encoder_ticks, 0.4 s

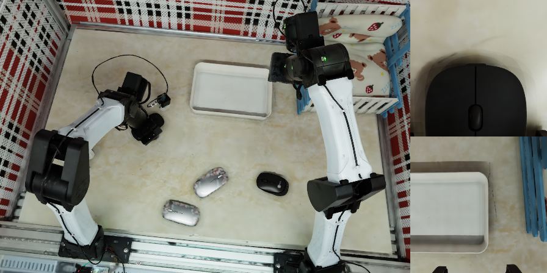R joints 19 124 142 -80 8 17, 479 -165 253, 49 2 -87, -1 -100 -3, 41. L joints -10 112 72 -41 7 35, 379 217 14, 14 -14 -98, -72 -69 0, 86. Camera 36 7 919, 34 2 -94, 10 -100 2
2269,3460,3665,1143,2134,2240,41,1935,3320,2873,1582,2126,2450,86

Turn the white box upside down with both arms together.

2269,3460,3665,1143,2134,2240,40,1914,3266,2960,1446,2093,2320,73
